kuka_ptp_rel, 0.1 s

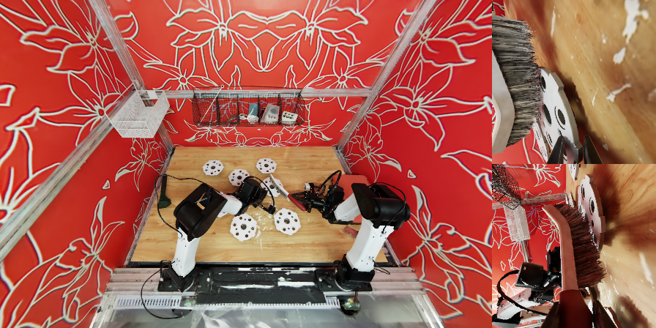R joints -4 116 29 58 -73 70, 330 -168 69, 34 93 -13, -16 -8 -98, 30. L joints -39 119 56 27 7 96, 378 -30 28, 54 -60 -59, -39 44 -81, 15. Camera -60 64 791, 64 1 -76, 0 -100 -1

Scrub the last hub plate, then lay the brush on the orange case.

R: PTP_REL {A1 1.06, A2 0.84, A3 1.42, A4 0.56, A5 0.91, A6 1.21}
R: GRIP(0.0)
L: GRIP(10.4)
